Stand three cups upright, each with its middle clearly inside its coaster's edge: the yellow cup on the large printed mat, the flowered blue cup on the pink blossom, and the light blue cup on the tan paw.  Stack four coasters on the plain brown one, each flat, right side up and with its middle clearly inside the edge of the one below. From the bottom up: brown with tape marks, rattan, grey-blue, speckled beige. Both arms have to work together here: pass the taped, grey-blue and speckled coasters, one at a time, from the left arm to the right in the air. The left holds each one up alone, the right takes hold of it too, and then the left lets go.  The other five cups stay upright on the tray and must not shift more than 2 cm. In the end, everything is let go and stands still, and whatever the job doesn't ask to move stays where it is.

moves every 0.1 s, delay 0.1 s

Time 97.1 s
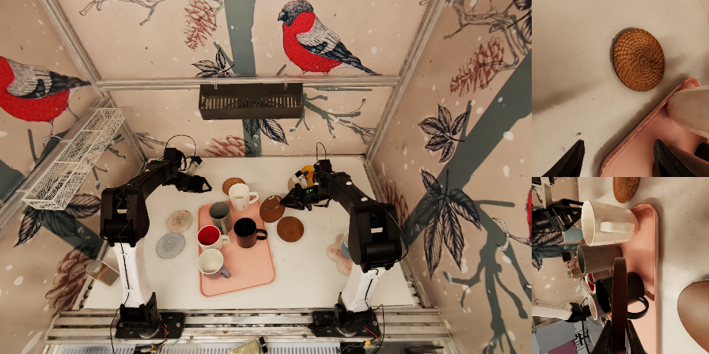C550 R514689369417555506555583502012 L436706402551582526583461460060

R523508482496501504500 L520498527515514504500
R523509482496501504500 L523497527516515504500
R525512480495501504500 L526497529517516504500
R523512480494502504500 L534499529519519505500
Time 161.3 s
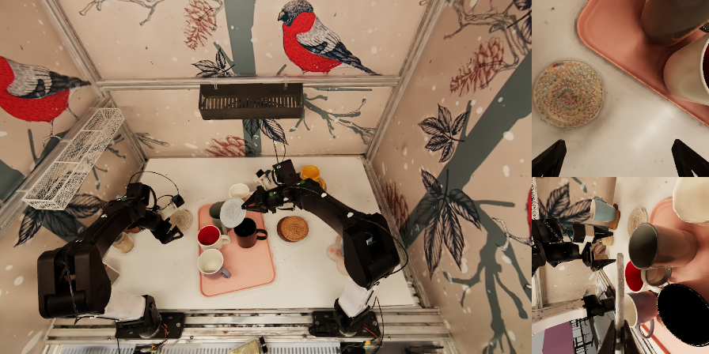C550 R480673356412547497546587518005 L414703354528593525569498428092

R542496497496500498500 L501513518491506514500
R533495498 L500512510492504511500
R533498497498500499500 L499512507491504512500
R535499497498499499500 L498512507490505513500
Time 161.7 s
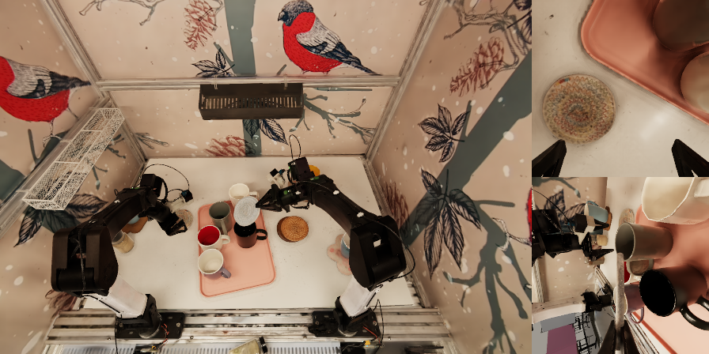C550 R492674357413549498548587513005 L416705361521596519564501423092

R541500498497500499500 L501514514489507514500
R532498499 L499513506491505511500
R530501498498499499500 L498513503490505512500
R529505498498499500500 L497512504489506513500
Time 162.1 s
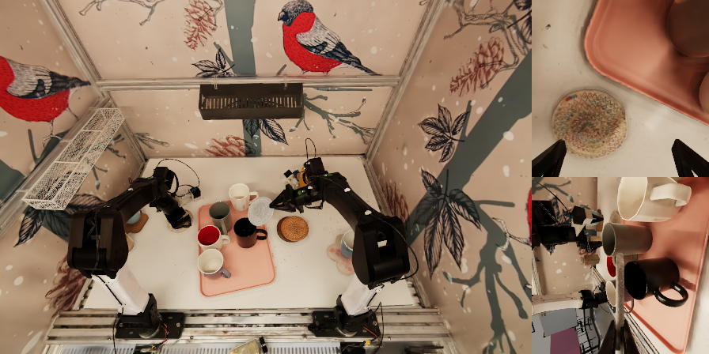C550 R503676358414550500550586509005 L417708368514598513559502419092

R536511500497499500500 L500513513489508515500
R528511501496500500500 L499512505490506512500
R526518499495499499500 L497512499489506512500
R525521499495499500500 L496510500489506513500
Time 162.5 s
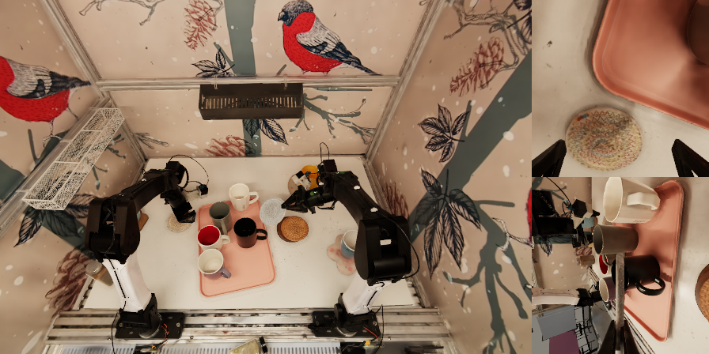C550 R513679360414551502551585507005 L419711374506600507552503415092

R530526500494500500500 L498511505489507514500
R525522499494500500500 L498511500490506512500
R521521497494500500500 L497509493490504510500
R517519494494499500500 L493506489491503509500
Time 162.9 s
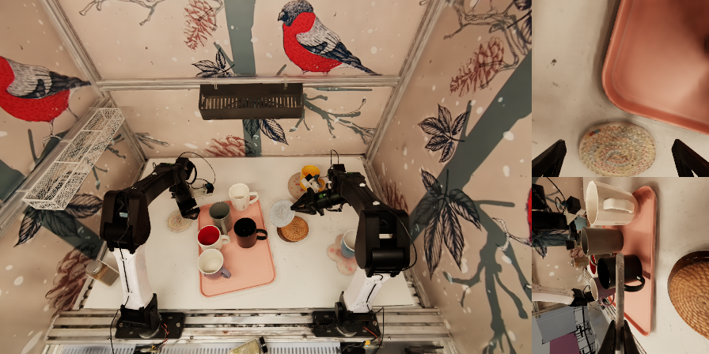C550 R522684361415552503553585505005 L421713380499600503547503412092

R518521495493499500500 L494505492492502508500
R519522495492500500500 L495506491493502508500
R516520494492500500500 L496507491493502507500
R511514493493499500500 L496506489493502507500
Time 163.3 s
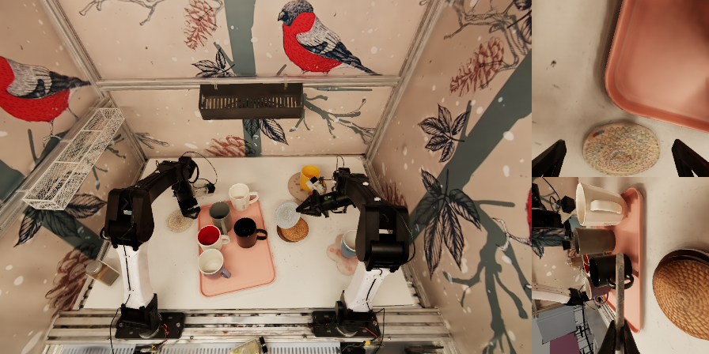C550 R527689362415553503553585505005 L421714381495600500545502411092

R508513492493499499500 L495504490494501506500
R508513493493499499500 L495504489494500505500
R509513493493500499500 L495504488494500505500
R510514493492500499500 L495504489494500505500
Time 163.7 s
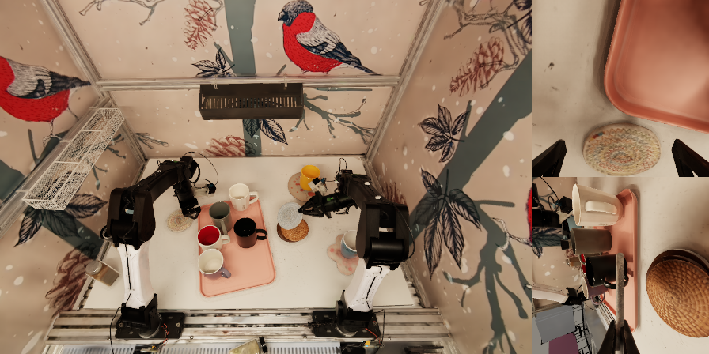C550 R529691362415552503553585505005 L421714381494600499544502410092

R510514493492500499500 L495504489494500505500
R508514493491500499500 L496504490495500504500
R506512492492499499500 L497502493497500503500
R504509492492499499500 L498501496
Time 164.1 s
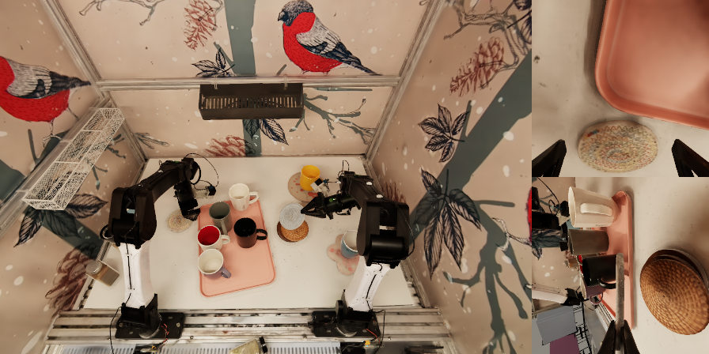C550 R531692363415552504552585504005 L420715379491600496544500410092

R503508492493499499500 L499501497
R503508493493499499500 L500501498
R503508493493500499500
R503506494493500499500
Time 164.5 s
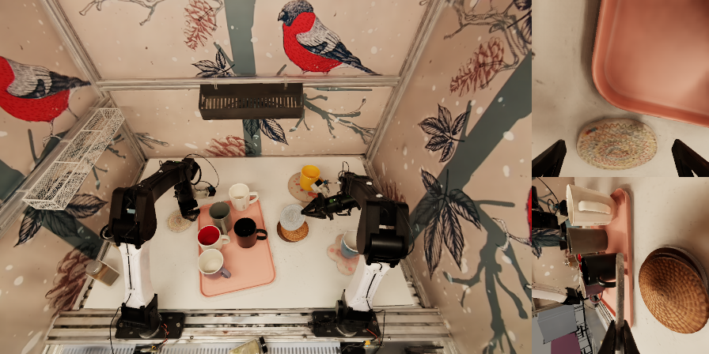C550 R532693362415552502552585503005 L419715379490599495543500410092

R502503496496500499500
R501500497
hold
hold
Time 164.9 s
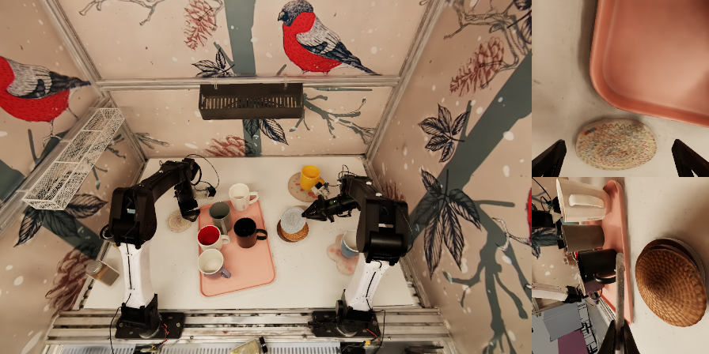C550 R532695360415553499553585499005 L419715378490599494543500410092

R500499502
R500499502
hold
hold
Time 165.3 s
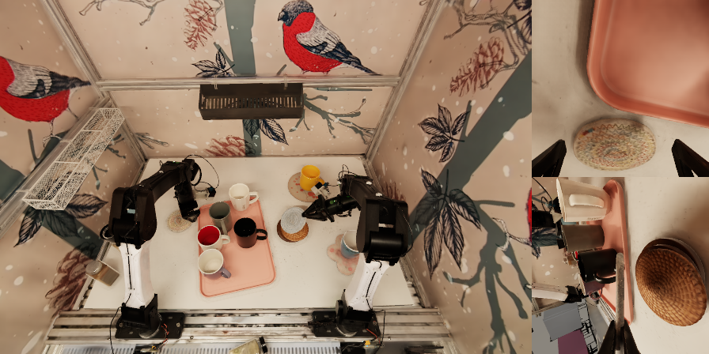C550 R532695360415553499553585499005 L419715378490599494544499410092

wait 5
R500506501 L498505501
R500511501 L496510501
R500515500 L495514501
R499518499 L495516503
R499518496 L496516503
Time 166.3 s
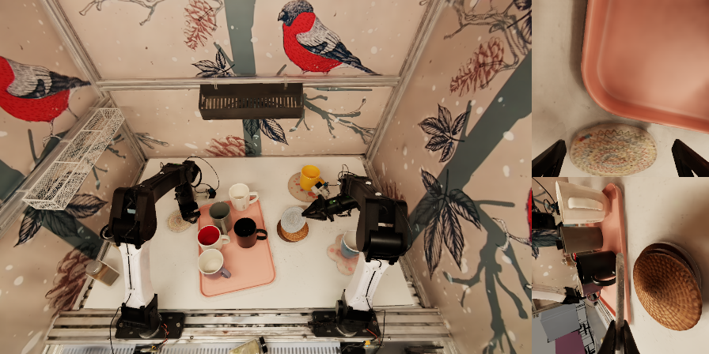C550 R533696362415553500553585500005 L419718378490599494544500410092

R499518496 L495517503
R499513496 L495515501
R499510496 L495512501
R499507496 L495509501
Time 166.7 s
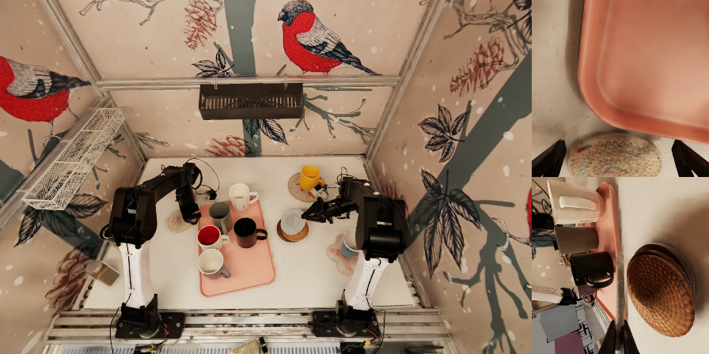C550 R533700362415553501553585500005 L419720378490599496544501410092

R499506495 L495508501
R501506495497500500519 L495507500
R503507495497500500519 L495507500
R506507495498500500530 L495506500
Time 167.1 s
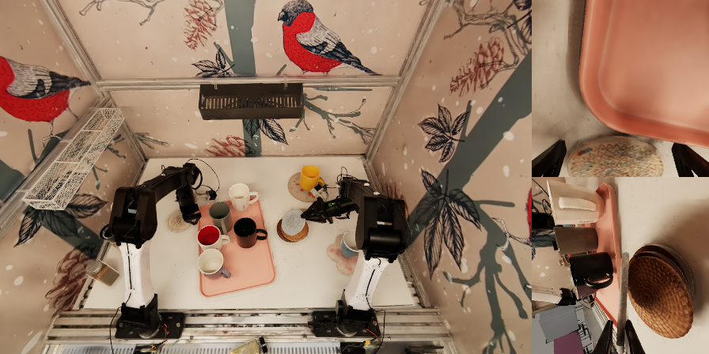C550 R533700362415553501553585501017 L419721378490599496544501410092

R507506495498500500519 L497503500
R507505495498499500528 L498501501
R506504494497499500519
R506504494497499500525
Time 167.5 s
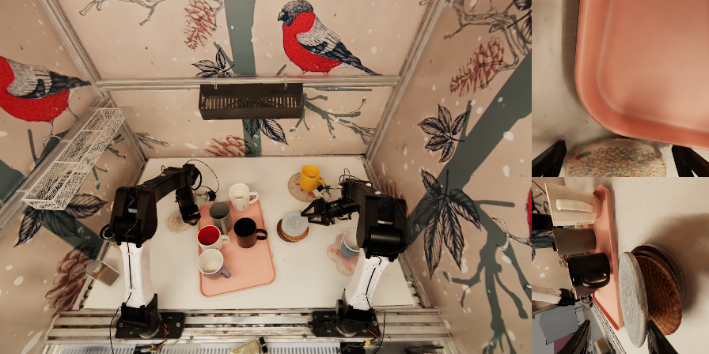C550 R535701362415553501553585500054 L418722378490599495544500410092

R507502496498499500516
R505501497499499500509
R503500497
R507497497
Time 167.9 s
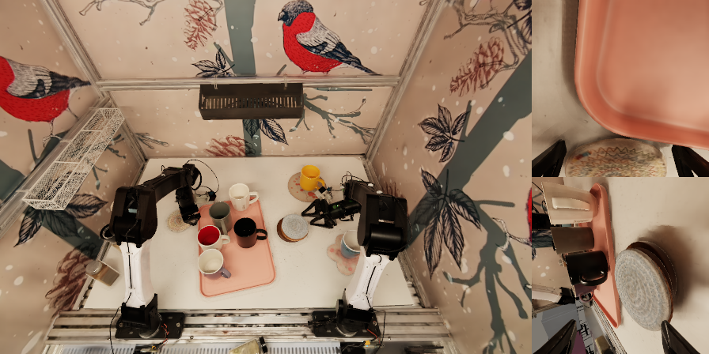C550 R537702361415553501553585499074 L418722378490599495543500410092

R512494498
R514487498
R513481497
R507477494497498499500
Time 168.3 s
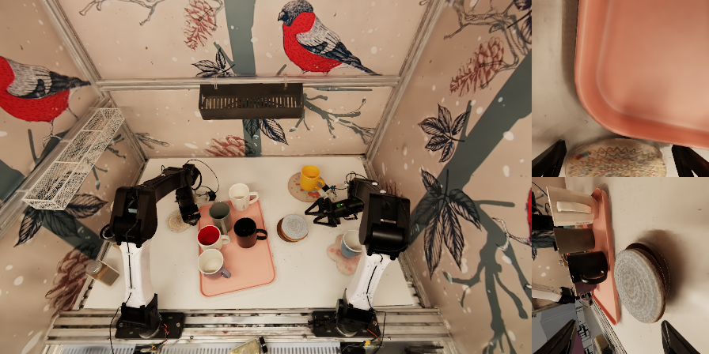C550 R540700362415553502553585500074 L418722378490599495543500410092

R502476493497498500500
R500477492497498500500
R500479492
R500480493
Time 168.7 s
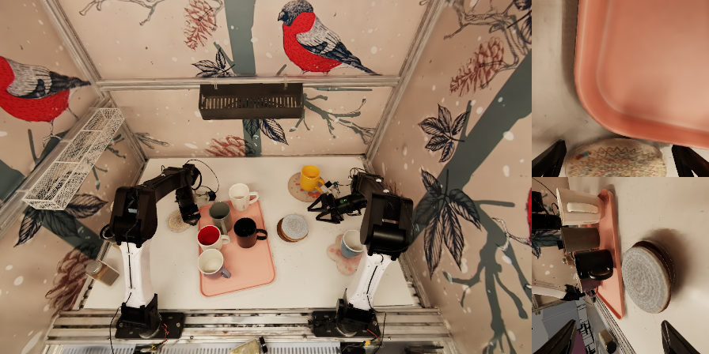C550 R542695362415553500553585500074 L418722378490599495543500410092

R500483494
R500483494
R501482495
R501480496
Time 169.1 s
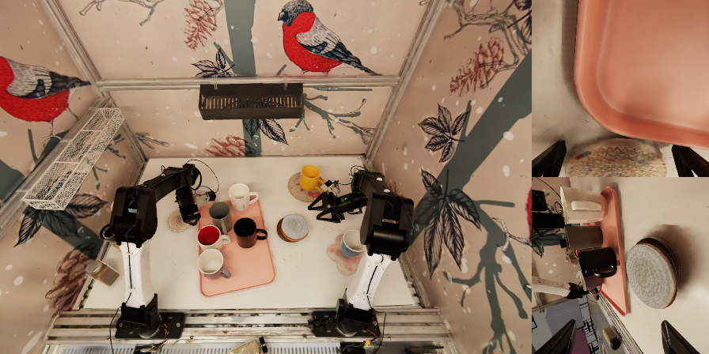C550 R541693362415552499552585498074 L418722378490599495543500410092

R501479496
R501482495
R500485494
R500487494
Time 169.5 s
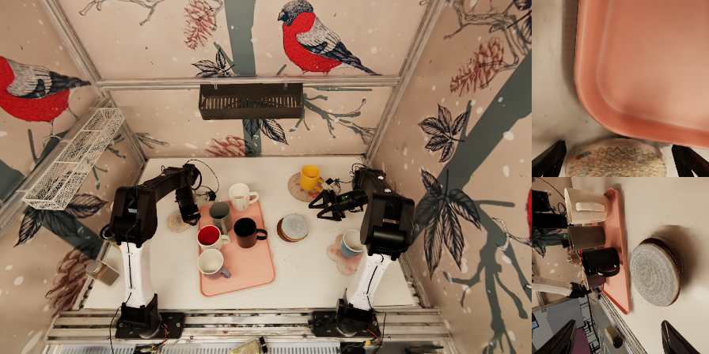C550 R542690362415552499552585498074 L418722378490599495543500410092

R500488495
R500488495
R500488495
R500489496
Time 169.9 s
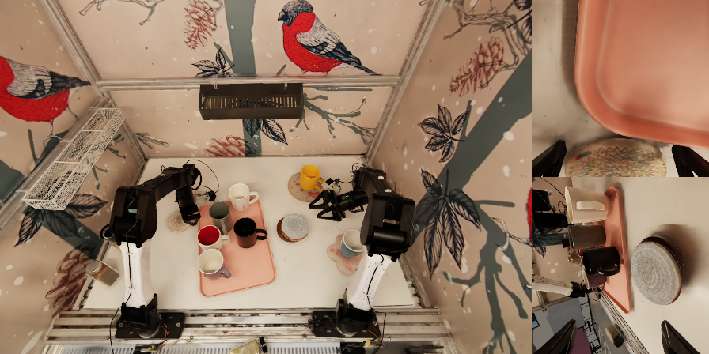C550 R542689362415552499552585498074 L418722378490599495543500410092

R500493498
R500498499
hold
hold
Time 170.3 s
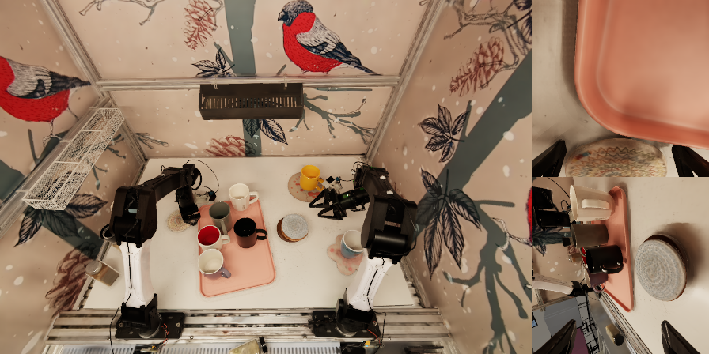C550 R542687361415553499553585499074 L418722378490599495543500410092

hold
L496500500
L494498499
L492498497
L492498496
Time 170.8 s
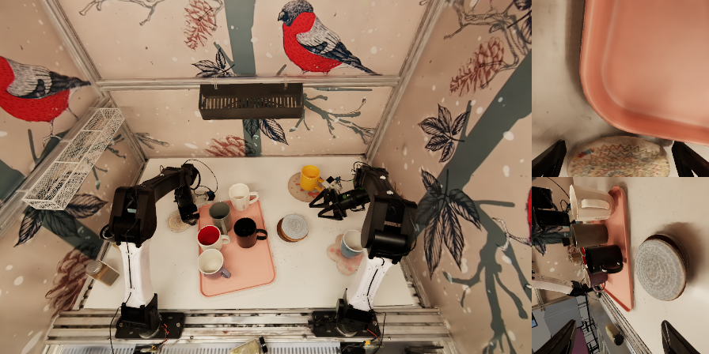C550 R542687361415553499553585499074 L417722379490599495544500410092

L496498495
L495499493
L493499492
L493499492
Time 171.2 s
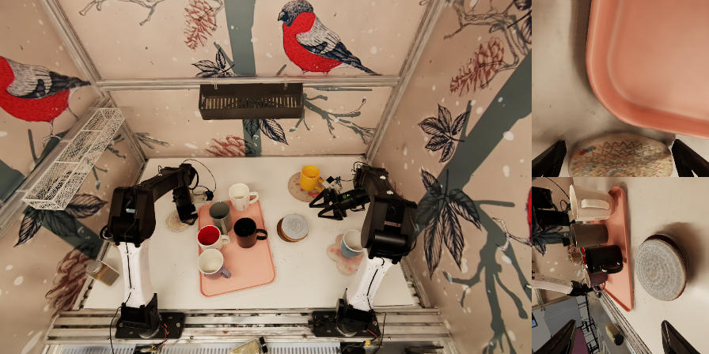C550 R542687361415553499553585499074 L416722379490599496543500410092

L494499492
L496498492
L498498492
L498498492
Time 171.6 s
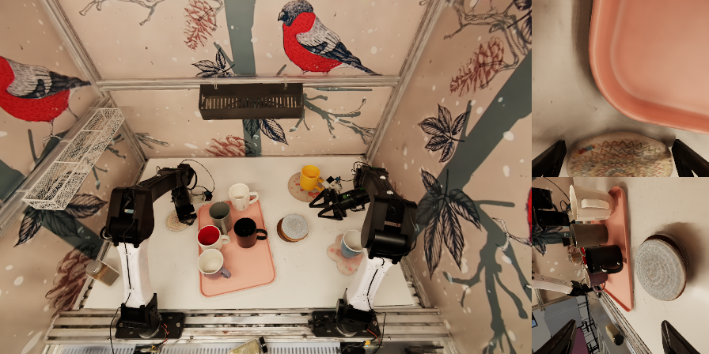C550 R542687361415553499553585499074 L415722379490599496543501410092

L498498492
L498498492498499500495
L498498492498499500495
L498498493498500500493
L499498492
L500498493
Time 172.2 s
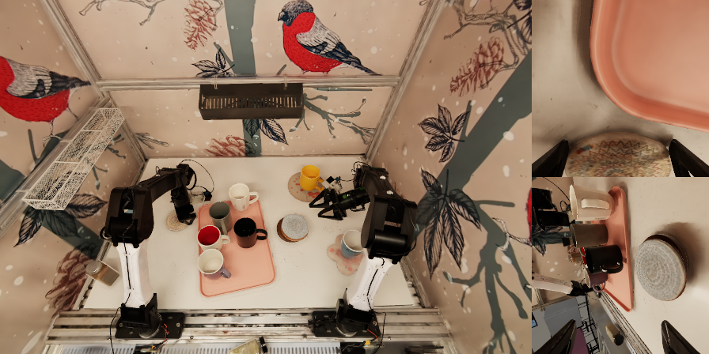C550 R542687361415553499553585499074 L414722378490599496543501410087

L500498493
L500498494
L500498495498500500507
L500498495
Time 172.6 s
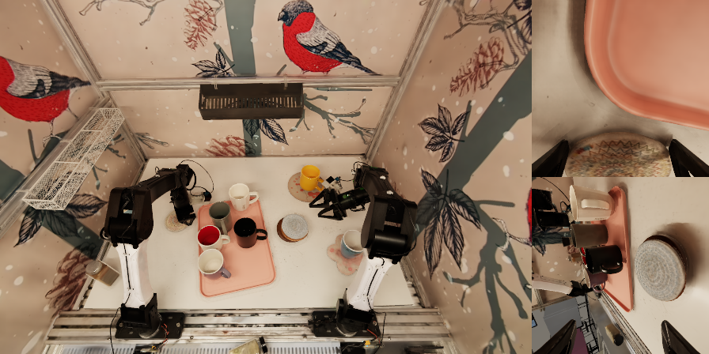C550 R542687361415553499553585500074 L414722378490599496543501410087

L500499496
L500499497
hold
hold
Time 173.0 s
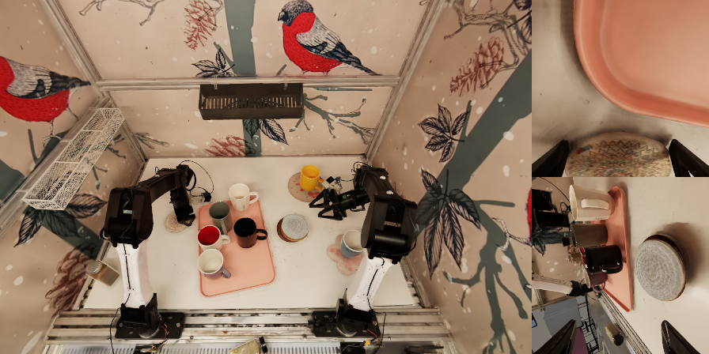C550 R542687361415553499553585499074 L414722377490599495543500410087

hold
hold
hold
hold
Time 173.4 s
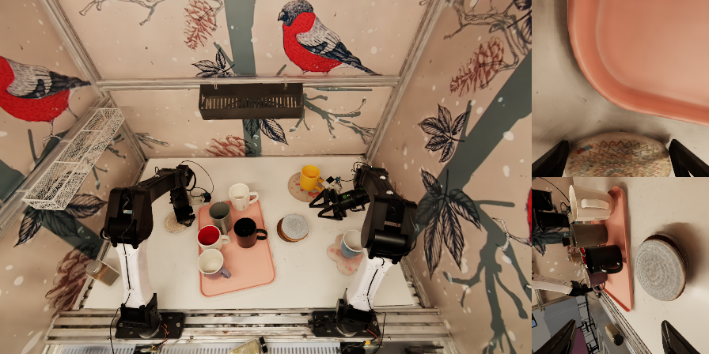C550 R542687361415553499553585499074 L414722376490599494543499410087

hold
L501499502501500500514
L501499502501500500506
L501499502
L501500504
L501500504
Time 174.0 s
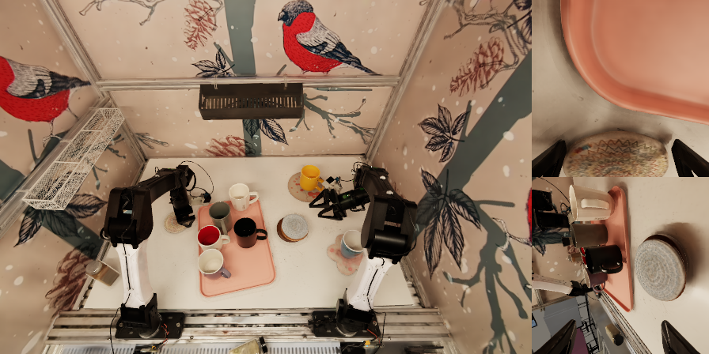C550 R542687361415553499553585499074 L414722376490599493543498410092

L501500504
L500500504503497501500
L499501505503495501500
L498501504503494501500
L497501503503494501500
L495501502503495501500
L492501500502496501500
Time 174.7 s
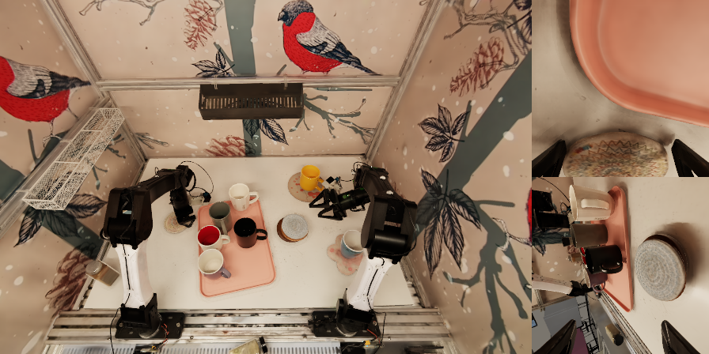C550 R542687361415553499553585499074 L414722376490599494546500411092

L493500501502497501500
L493500501
L495500502
L496500503
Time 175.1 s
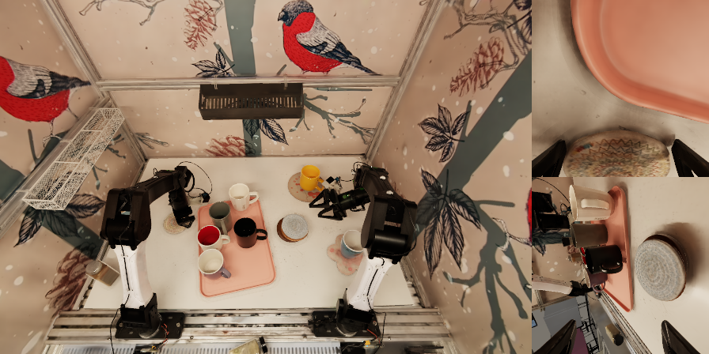C550 R542687361415553499553585499074 L413722375490599495547500412092

L496500503
L496500502
L496500503501498501495
L497500502501499501495
L498500502501499501494
L500500502501500501495
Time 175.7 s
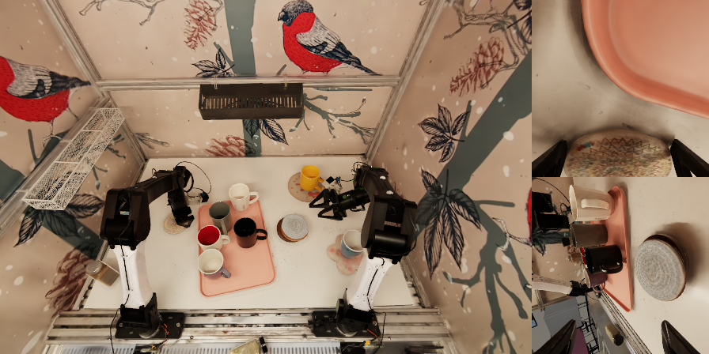C550 R542687361415553499553585499074 L412722375490599495549501413089

L500500502501500501495
L500500502501501500495
L500500502501501500507
L500500502
hold
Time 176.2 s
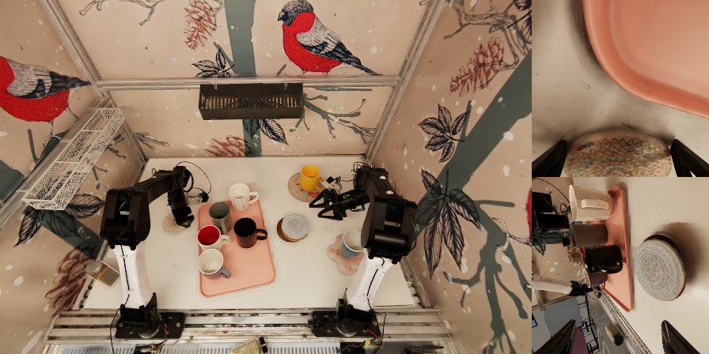C550 R542687361415553499553585499074 L412722375490599495549501413089

hold
R490499499501500500495 L500498501
R479498497502499501495 L500496501
R466495496503498501493 L500493501
R456487497507497502493 L500491501
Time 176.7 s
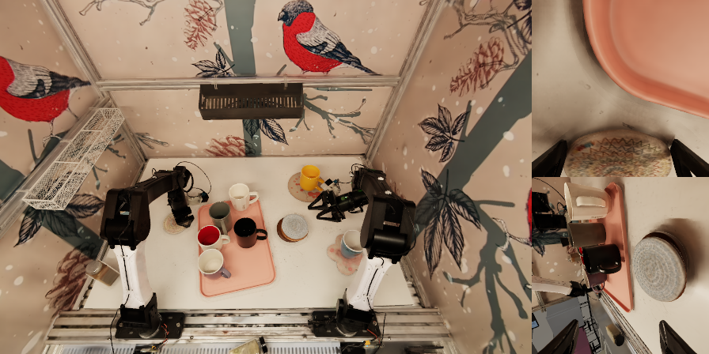C550 R539690360415553497553585497070 L412722375490599495549501413089

R453480499510498503493 L500488502
R454478501510499504493 L500483502
R454479502510500505493 L501479502
R453480503509499505493 L502474502
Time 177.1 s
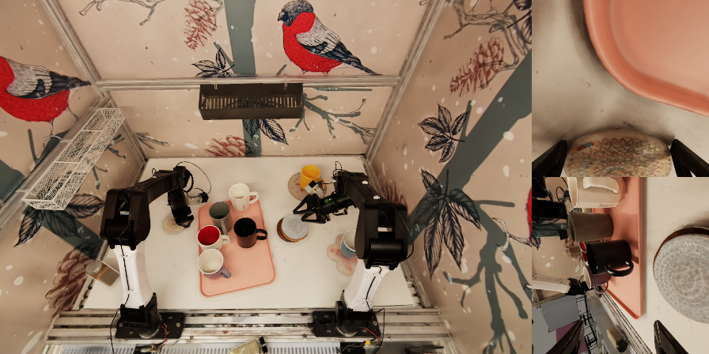C550 R525689357416553494553585503060 L411722375489599495549501413089

R465482504508500505493 L502474503
R465480505509500506493 L502475502501497498500
R462480504509500506493 L502478499501495497500
R455478502510499506493 L502479498500493496500
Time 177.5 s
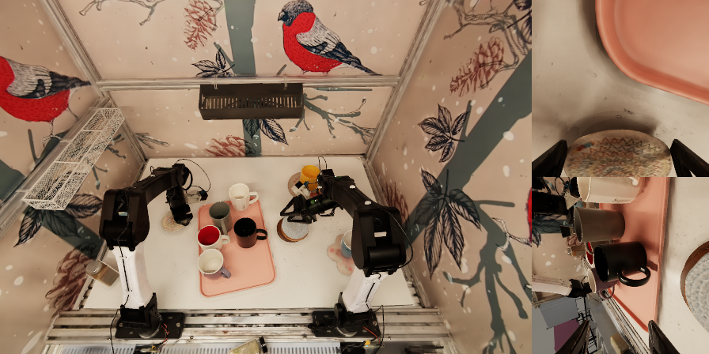C550 R514689355415552493552585505050 L411718375488599495549502413089

R462477503510499506493 L502481498501493496500
R463477504510499506493 L503481497501490494500
R461477505510500506493 L505481496501487493500
R455477503511499506495 L505481494501484491500
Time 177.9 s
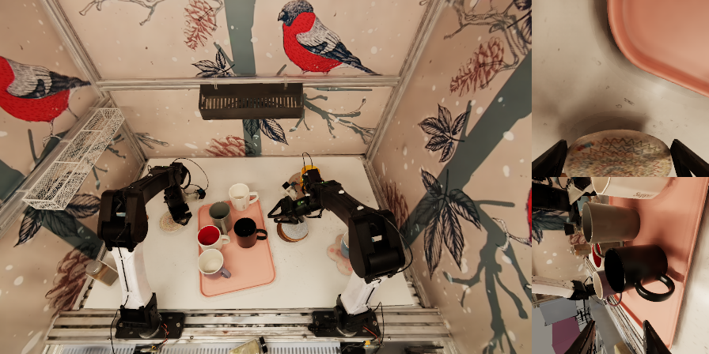C550 R502688354414551492550586509040 L410716374489599494555501416089

R462477503511499505500 L505483495501487492500
R464477505512500505500 L506483494501486492500
R462477507513500505500 L507484491500485491500
R456477506513500505500 L507485489499483490500
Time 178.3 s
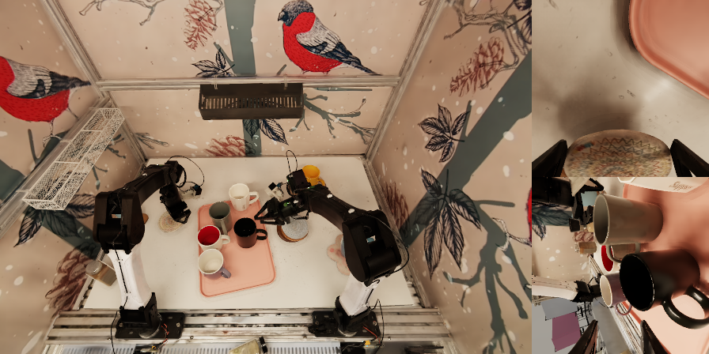C550 R490686352413549490548587512037 L410713374494600495565500424089

R463478505512499505500 L506487490499486491500
R463478508512500505500 L506488489499486491500
R460479510512501505500 L507488489499485491500
R452479510513500506500 L507486488499483490500
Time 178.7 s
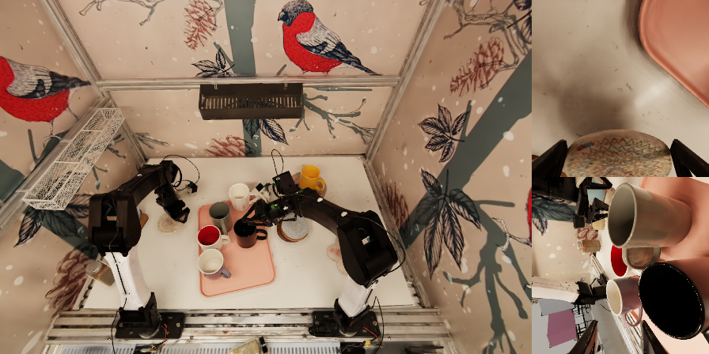C550 R480685349413548488546587517037 L409712372499600495575497434089

R459478510512500506500 L507486491499486491500
R458475512513500507500 L507486491499486491500
R457473513513501507500 L508487490499485490500
R449472513514500508500 L508487488499483490500
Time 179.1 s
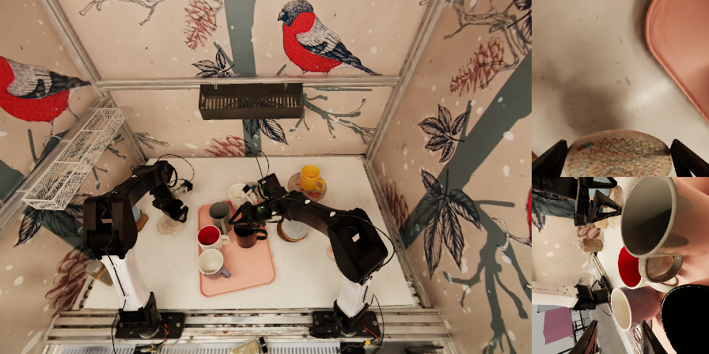C550 R469685347413548487545587521037 L409709370505600495583493444089

R457474510512500508500 L507487490499486491500
R457474509512500508500 L507486492500486491500
R456474510512501508500 L508487492500485490500
R448472510513500509500 L508487490499483489500
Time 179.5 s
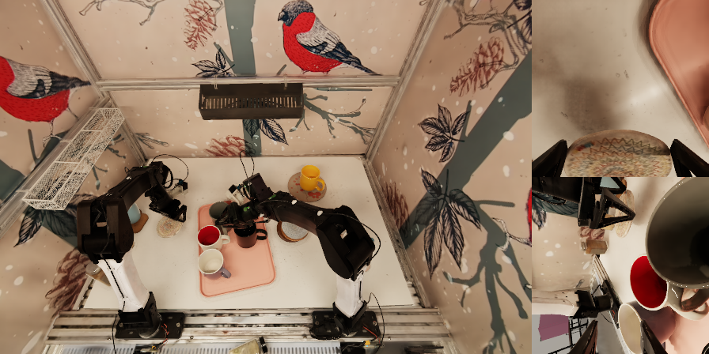C550 R458685347413548486543586525037 L409708367510599496589489456089

R457472508512500509500 L507487493500487491500
R457477507511501508500 L508486494500486490500
R456482508510502508500 L508486492500484490500
R452484510510503508500 L508486491500483489500
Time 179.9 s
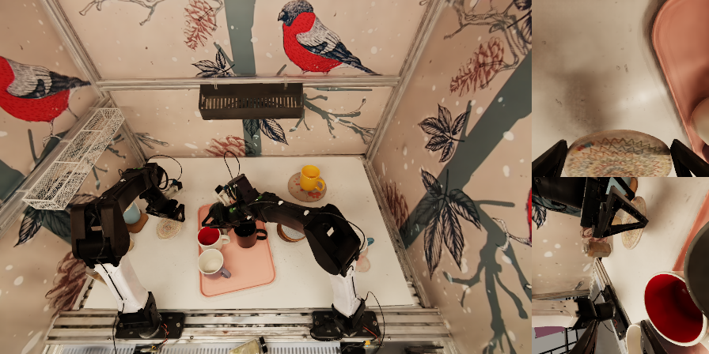C550 R446685346413547485542586529037 L409706365515599497594485469089

R454485507510502508500 L507484490501479488500
R459483507509503509500 L507482491501477487500
R471477511509503509500 L508481491501474486500
R479473513509503510500 L508481492501473485500
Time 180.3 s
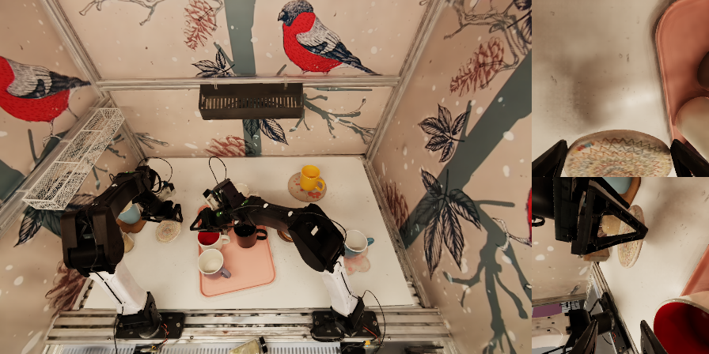C550 R436690344414549484543585530037 L408703361522598500597478488089

R484470513509503509500 L509482491501473485500
R486470512509503510500 L508482492501473485500
R486470511509503509500 L508481493502472485500
R487472510509502509500 L508480494502472485500
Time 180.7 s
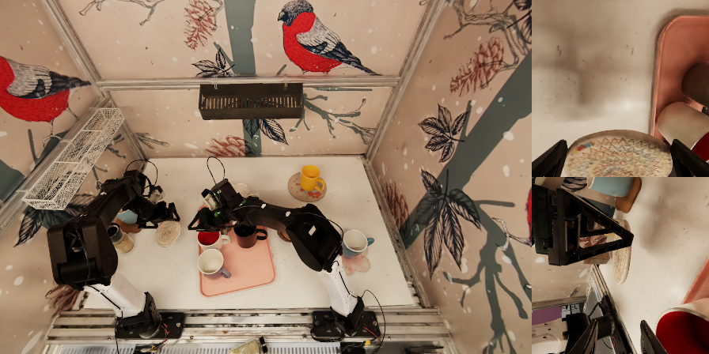C550 R435689345414548486542585531037 L408700356530595507594470514089

R488474508508502508500 L508481494502473485500
R491479506506501507500 L508482496502476486500
R495486503504500505500 L508485499502481487500
R498491501502500503500 L507486500502483488500
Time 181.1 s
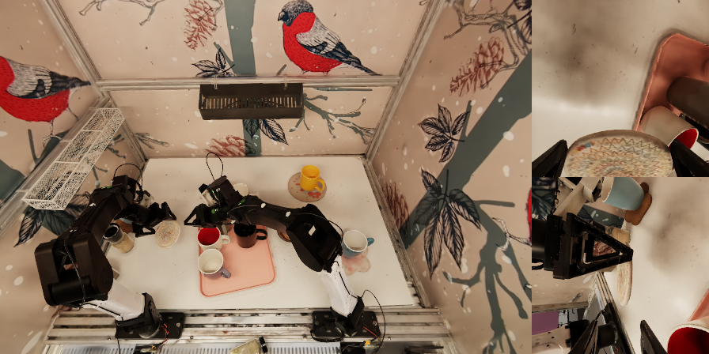C550 R432685348411544490538585535037 L408696353535592516585462538089

R499494501 L507487501502484489500
R500496500 L507486499502485489500
R500497499 L507487501503488490500
R501497499 L506488502503490491500
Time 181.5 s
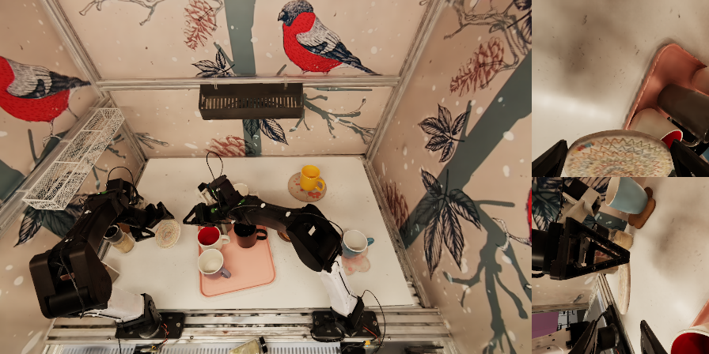C550 R431684348410543491537586536037 L408694351537591521575458550089

R501497499 L506489502503491491500
R501497499 L506490503503494492500
R501498499 L506491504503496493500
R501498499 L507491505503498494500
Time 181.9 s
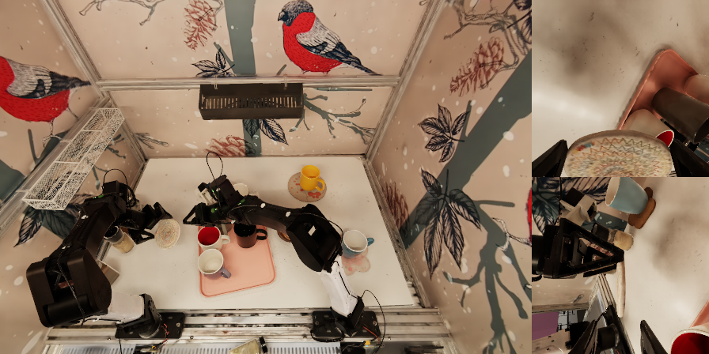C550 R431684348410543491537586536037 L408693350538589525569455557089

R501498499 L507492505503499495500
R501498499 L507492504503500495500
R501498499 L507492504503500495500
R501498499 L506493504503501496500
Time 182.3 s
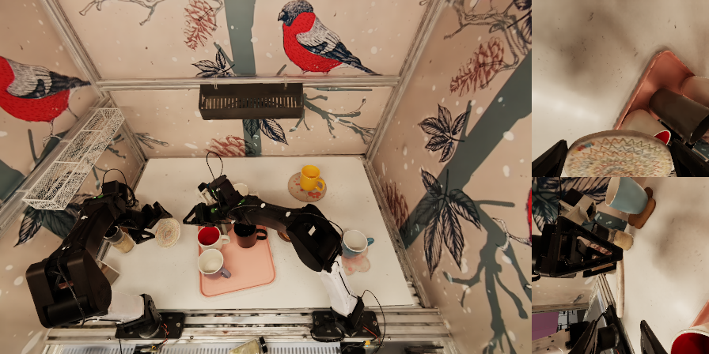C550 R431684348410543491537586536037 L409692351539589526567454558089

R501498499 L504495503502501497500
R501498499 L502496503
L500497502
L499498502
